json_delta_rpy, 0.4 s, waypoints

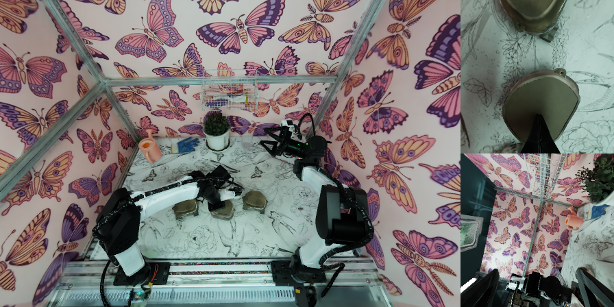R 421 -189 328, 38 92 12, 24 3 -97, 95. L 248 1 71, 5 -25 -97, -98 -21 0, 0. Camera -49 -48 798, 64 0 -77, -1 -100 -1

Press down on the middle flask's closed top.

{"right": {"position": {"x": 0.2, "y": 0.0, "z": -0.3}, "rotation": {"roll": 0.0, "pitch": 0.1, "yaw": 0.0}}}
